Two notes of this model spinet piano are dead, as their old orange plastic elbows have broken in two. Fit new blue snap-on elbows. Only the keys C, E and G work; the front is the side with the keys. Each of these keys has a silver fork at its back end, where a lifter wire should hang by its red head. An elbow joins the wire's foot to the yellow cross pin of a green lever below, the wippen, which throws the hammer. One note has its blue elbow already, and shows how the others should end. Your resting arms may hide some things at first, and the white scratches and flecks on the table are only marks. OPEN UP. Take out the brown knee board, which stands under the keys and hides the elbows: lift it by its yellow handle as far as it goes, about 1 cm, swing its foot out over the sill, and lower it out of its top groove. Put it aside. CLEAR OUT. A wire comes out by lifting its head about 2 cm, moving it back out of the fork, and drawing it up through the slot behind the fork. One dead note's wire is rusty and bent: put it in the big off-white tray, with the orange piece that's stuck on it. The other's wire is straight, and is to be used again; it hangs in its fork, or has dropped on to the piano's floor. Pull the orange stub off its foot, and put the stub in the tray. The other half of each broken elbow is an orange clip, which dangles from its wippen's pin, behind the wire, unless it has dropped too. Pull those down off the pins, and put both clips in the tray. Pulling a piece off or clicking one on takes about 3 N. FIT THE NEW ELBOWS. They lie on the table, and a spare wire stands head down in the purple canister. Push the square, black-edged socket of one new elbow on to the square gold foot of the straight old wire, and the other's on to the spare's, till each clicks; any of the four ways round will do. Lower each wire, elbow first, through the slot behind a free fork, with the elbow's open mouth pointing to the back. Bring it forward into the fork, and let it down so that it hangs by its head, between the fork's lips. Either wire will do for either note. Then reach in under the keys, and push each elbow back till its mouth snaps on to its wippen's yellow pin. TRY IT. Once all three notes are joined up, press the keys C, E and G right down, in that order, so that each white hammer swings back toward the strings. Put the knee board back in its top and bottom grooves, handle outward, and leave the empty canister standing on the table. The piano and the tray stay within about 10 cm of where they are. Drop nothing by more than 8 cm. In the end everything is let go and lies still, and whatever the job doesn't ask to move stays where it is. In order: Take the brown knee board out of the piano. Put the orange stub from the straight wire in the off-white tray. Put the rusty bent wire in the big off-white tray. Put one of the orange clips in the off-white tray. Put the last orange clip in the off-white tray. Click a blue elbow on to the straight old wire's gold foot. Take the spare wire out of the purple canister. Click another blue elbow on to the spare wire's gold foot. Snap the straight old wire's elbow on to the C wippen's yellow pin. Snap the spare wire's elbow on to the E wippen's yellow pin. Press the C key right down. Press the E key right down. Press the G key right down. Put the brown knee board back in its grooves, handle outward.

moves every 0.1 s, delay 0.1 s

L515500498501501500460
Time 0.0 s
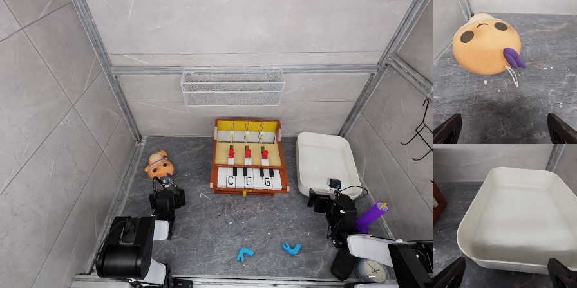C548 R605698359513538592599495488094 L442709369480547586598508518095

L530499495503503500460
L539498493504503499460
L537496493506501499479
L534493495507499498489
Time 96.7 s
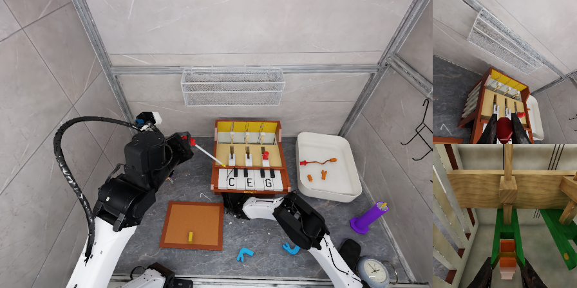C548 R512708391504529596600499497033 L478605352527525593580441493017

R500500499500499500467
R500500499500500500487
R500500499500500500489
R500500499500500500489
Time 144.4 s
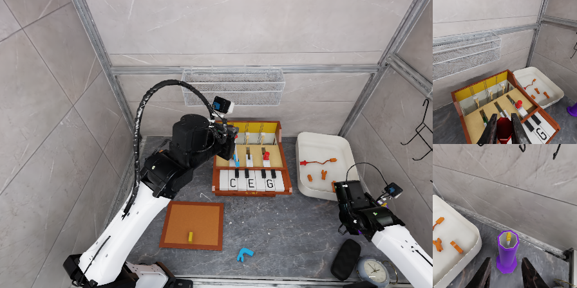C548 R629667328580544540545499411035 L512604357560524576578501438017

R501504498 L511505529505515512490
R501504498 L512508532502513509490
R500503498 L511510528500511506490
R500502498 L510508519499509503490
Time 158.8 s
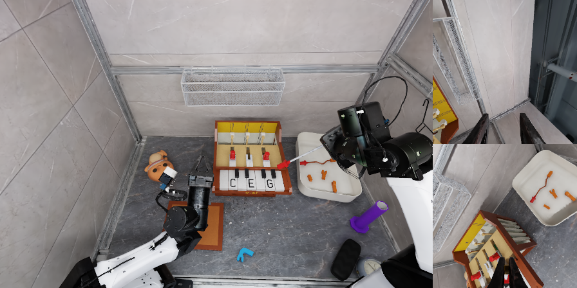C548 R579617354505565576558560445006 L490618347509453588510413452035

R448492516506489521494 L502498500
R448494516505489521494 L501498500
R447495516505489521494 L501497499
R448494515506488521494 L501497499
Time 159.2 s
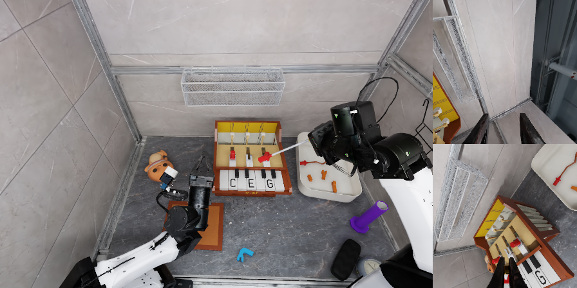C548 R567615357487560579550572453006 L490619348510454588511412453035

R448493515506488521494 L500497499
R449488512507488522494 L499497499
R450481509509488523494 L499498499
R451480508509488523494
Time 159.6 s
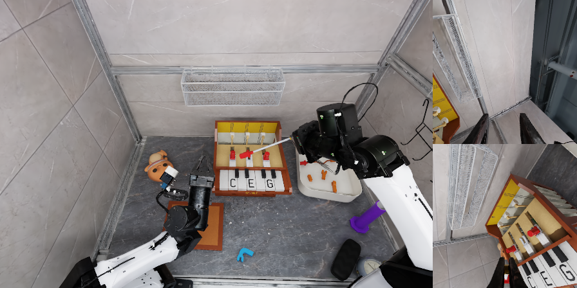C548 R555618361471555578542581458006 L491618348511453588511413452035

R451479507509487523494
R464477504508490518494
R466476502508490517494
R468477501508491516494
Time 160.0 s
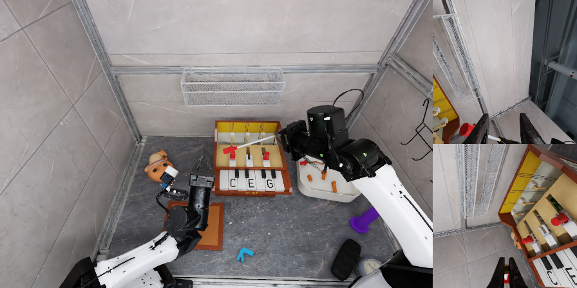C548 R544618364457547577531588464006 L491618348511453588511413452035

R467482501507491516494
R474484500506492513494
R478481499506493512494
R480479499506493511494
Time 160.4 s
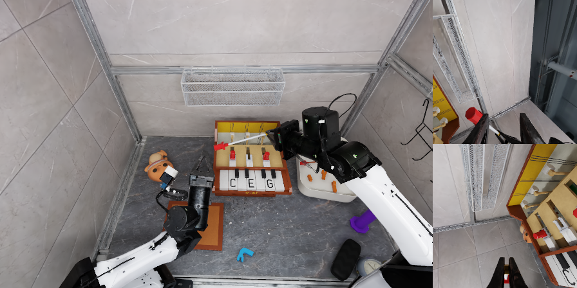C548 R538617366449540576524591468006 L490618347511453588511413452035

R480481498506493510494
R480485498505493509494
R480488498504493509494
R480487498504494509494
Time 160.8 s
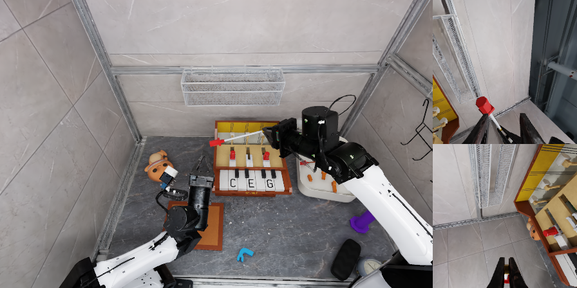C548 R535615366445535576519594471006 L490618347511453588510413452035

R480487498504494509494
R483488498504494507494
R486490498504495505494
R488491498503496504494
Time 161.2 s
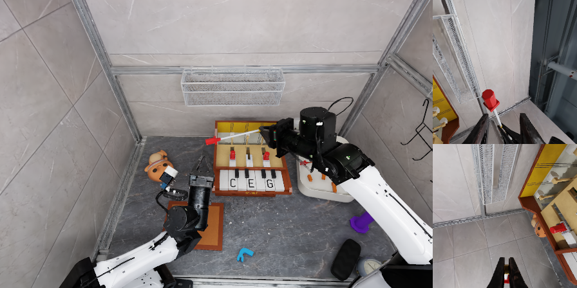C548 R532614366442531575515595472006 L490618347511453588510413452035

R489492498503496504494
R490492497502496503494
R490493498502496503494
R492493498502497503494
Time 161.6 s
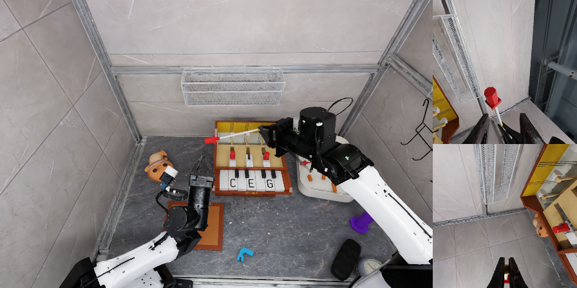C548 R532614366441530575514595473006 L490618347511453588510413452035

R494494499502497502494
R497496500
hold
hold
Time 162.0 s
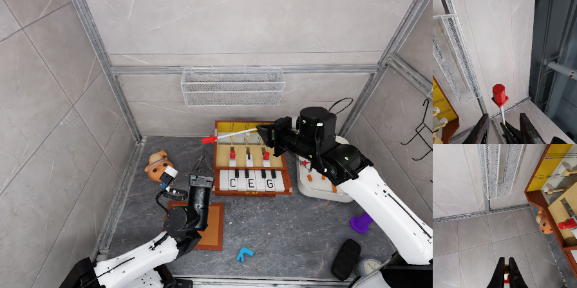C548 R530612366438527574513596475006 L490618347511453588510413452035

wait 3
L500496510501500499500
L500494517
L501492521502501499500
L503495515
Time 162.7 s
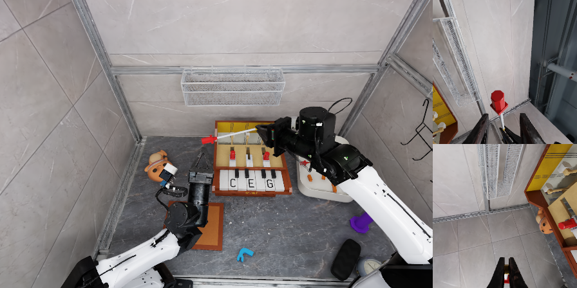C548 R530612366438527574513596475006 L489616350509452587511413452035

L505497512501504499500
L505498511501504499500
L505498513500503500500
L504499512
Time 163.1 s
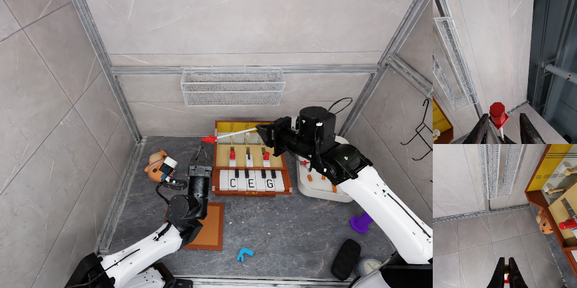C548 R530612366438527574513596476006 L489614354509451587509414450035

L504499511
L504500511500503500500
L505502512
L505503510
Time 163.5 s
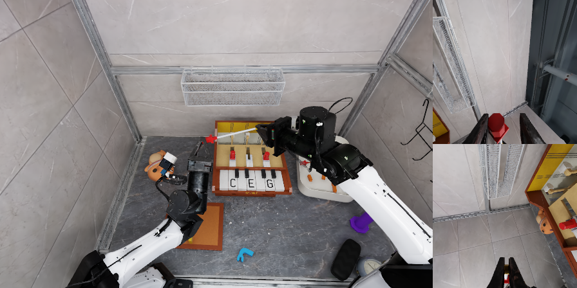C548 R530612366438527574513596476006 L489613357509450586508414449035

L505502507
L504502504
L504503504
L503503504
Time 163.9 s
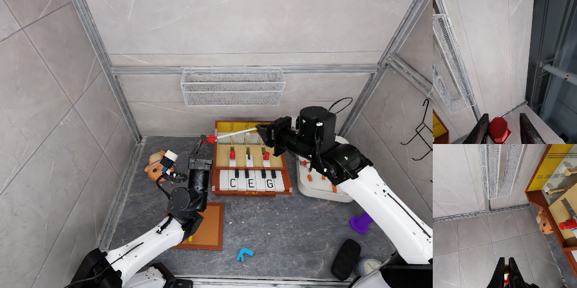C548 R530612366438527574513596476006 L490612358510449586507414449035

L503503504
L503503503
L502503502
L501502501
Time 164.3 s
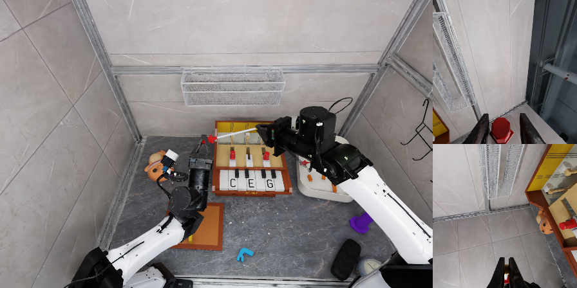C548 R530612366438527574513596476006 L490613359511450586507414449035

hold
hold
hold
L500500500500500500465
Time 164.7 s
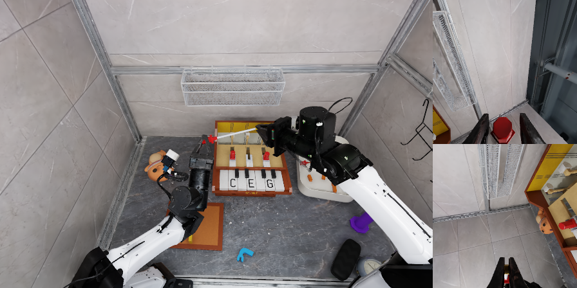C548 R530612366438527574513596476006 L490613359511450586507414449035

L500500500500500500465
L500500500500500500484
L500500500500500500484
L500500500500500500484
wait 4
R499500500500500500529
R500501500500500500529
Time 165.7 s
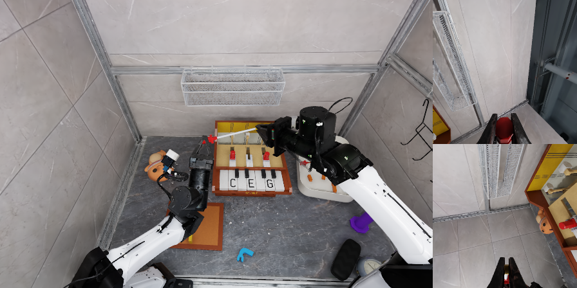C548 R530612366438527574513596476010 L490613359511450586507414450017

R500501500500500500521
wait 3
R509497489
R518493478
R526489467
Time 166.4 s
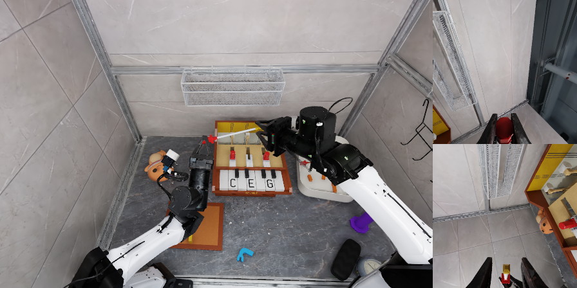C548 R530612365438528573513596475034 L490613359511450586507414450017

R523487469
R515501473502495495500
R506522478502489489500
R500542480501484483500
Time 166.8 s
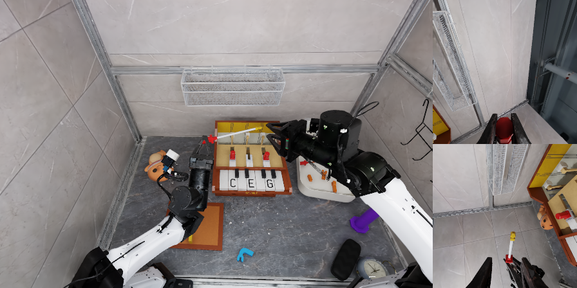C548 R536608356436525573514597479034 L490613359511450586507414450017

R497544479502482481500
R497538476504480481500
R498532473505479481500
R500531472506479482500
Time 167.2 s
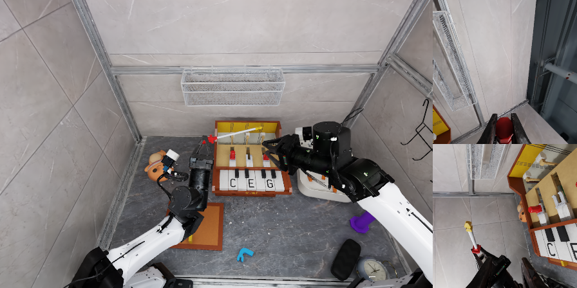C548 R534621351430538561535592483034 L490613359511450586507414450017

R500533471506479481500
R500536471505479481500
R500537472505479481500
R500537472505478481500
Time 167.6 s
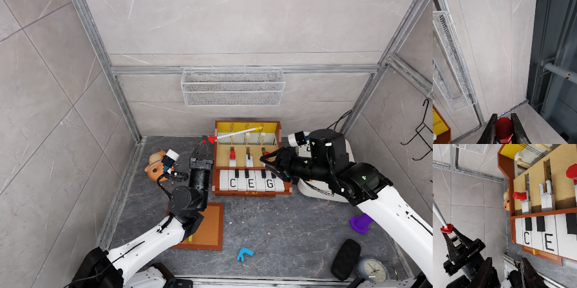C548 R534631345427548549553584497034 L490613359511450586507414450017

R500538471504478481500
R500537470504478481500
R499539470504478480500
R499541470504478480500
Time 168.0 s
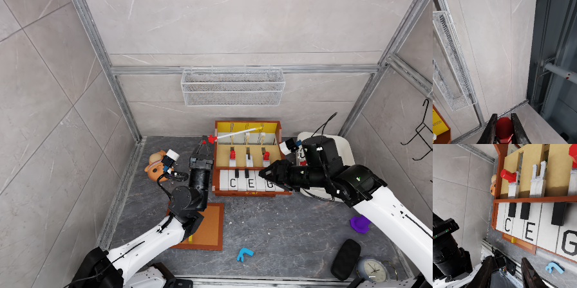C548 R534640338428559537567573513034 L490613359511450586507414450017

R500543471503479480500
R501545472503479479500
R501545474503480479500
R502546475503480478500
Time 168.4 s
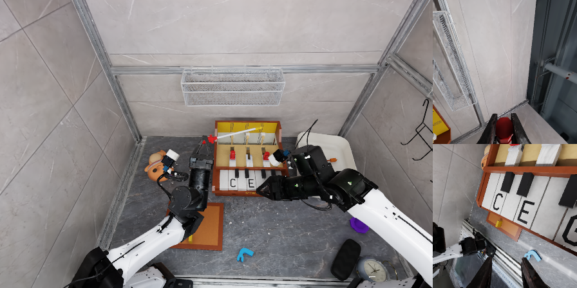C548 R532650330432569525573560532034 L490613359511450586507414450017

R503547476503481478500
R504548476503481477500
R505548476503481477500
R505548477503481478500
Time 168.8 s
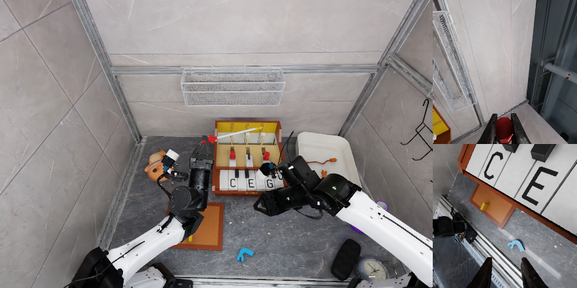C548 R531661323443580516575543550034 L490613359511450586507414450017

R506548477503481478500
R507548477503481478500
R506548477503481477500
R506550477503482478500
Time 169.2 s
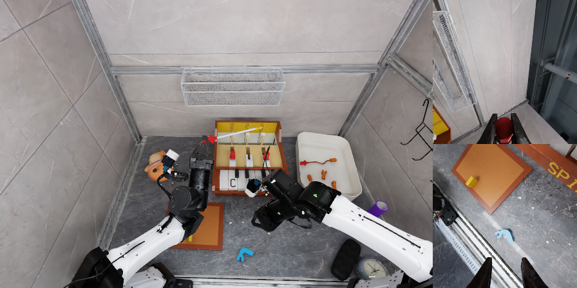C548 R529673317456589508569527567034 L490613359511450586507414450017

R506551477503483478500
R509539484502488483500
R506537487503489485500
R505537489504489486500
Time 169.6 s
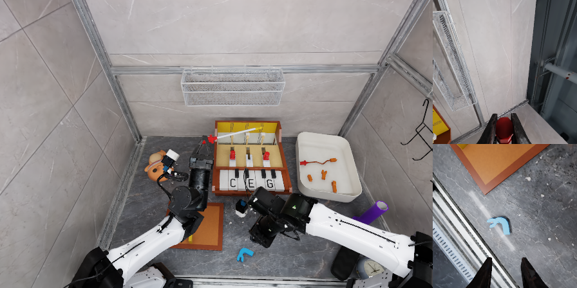C548 R529686310472596504559514580034 L490613359511450586507414450017

R504540488503489486500
R504540489502492488500
R504534495501495491500
R504529498501498493500
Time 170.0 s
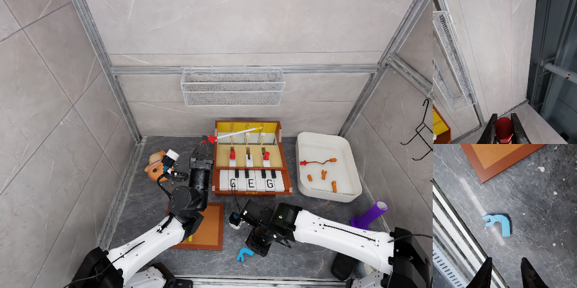C548 R528696307481598504551506586034 L490613359511450586507414450017

R504525498501498494500
R505522497501499495500
R506519496500499495500
R506517496500499495500
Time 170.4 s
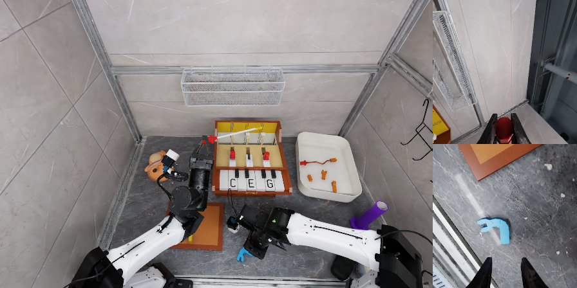C548 R527702307483598505549504587034 L490613359511450586507414450017

R506517496499499495500
R507518495499499495500
R508519495499500495500
R509516494499500495500
